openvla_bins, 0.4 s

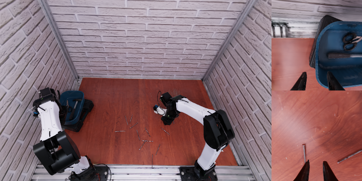R 208 216 902, -5 65 76, 65 -56 52, 22. L -430 170 774, -24 51 83, -2 -85 52, 35. Camera 887, 3 -63 -78

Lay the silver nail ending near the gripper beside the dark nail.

106 157 105 130 54 50 63 128 128 128 128 128 128 103
